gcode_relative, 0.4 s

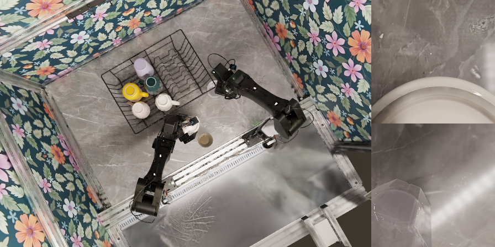R 276 -219 73, 5 6 -100, -71 -70 -8, 43. L 211 -2 49, 2 -71 -71, -100 -3 0, 93. Camera 170 44 1216, 5 -2 -100, -48 -87 0

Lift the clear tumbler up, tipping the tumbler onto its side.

T1 G91 G1 X-0.2 Y1.1 Z0.3 A0.4 B-0.2 C0.0 S0.0
T2 G91 G1 X0.1 Y0.5 Z0.2 A0.2 B0.0 C0.0 S92.7
